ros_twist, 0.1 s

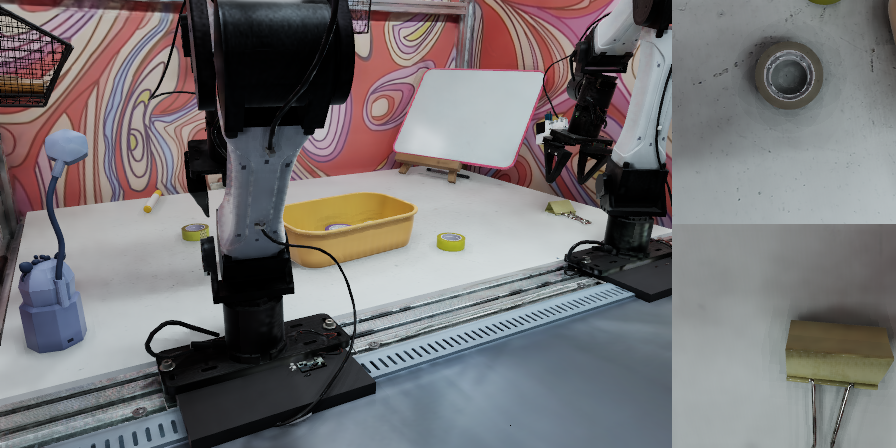R 213 -417 82, 13 10 -99, -13 -99 -12, 77. L 193 268 122, 41 -8 -91, -18 -98 0, 62. Camera -461 437 320, 85 -42 -32, -45 -89 0

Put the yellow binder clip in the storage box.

right_twist: {linear: {x: 0.062, y: -0.058, z: -0.040}, angular: {x: -0.33, y: -0.35, z: -0.13}}
right_gripper: {position: 0.076}
left_twist: {linear: {x: 0.000, y: 0.000, z: 0.000}, angular: {x: 0.00, y: 0.00, z: 0.00}}
left_gripper: {position: 0.062}
